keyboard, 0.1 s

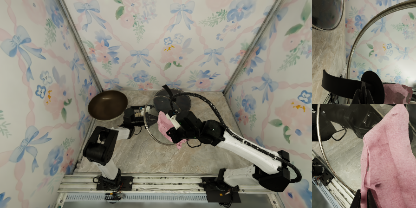R 76 618 310, -54 76 36, 76 27 59, 9. L 22 692 442, 99 2 15, 2 -100 2, 6. Camera 882, 1 77 63, 100 -1 0

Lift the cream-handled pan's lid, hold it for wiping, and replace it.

R> x9 L> x6
